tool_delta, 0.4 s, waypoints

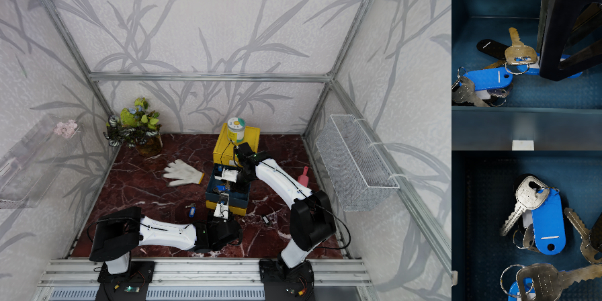R 39 749 412, -39 92 7, 20 1 98, 21. L 3 772 342, 19 39 90, 98 1 -20, 12. Camera 887, 1 77 64, 100 -1 0

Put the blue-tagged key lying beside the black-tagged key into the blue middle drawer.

R495509526498501500515 L500500500500500500488
